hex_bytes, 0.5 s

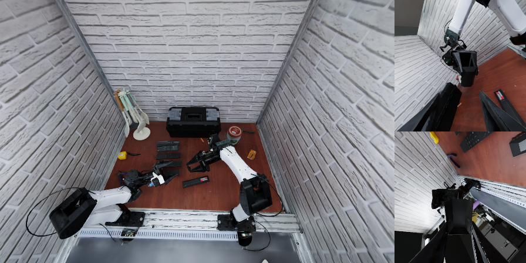R -39 691 326, -90 35 -27, 44 71 -56, 40. L -129 691 320, 94 -17 30, 33 70 -64, 70. Camera 932, 0 77 64, 100 1 0

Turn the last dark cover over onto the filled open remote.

7C67AF9178607B2893AFE80080080080080080041A
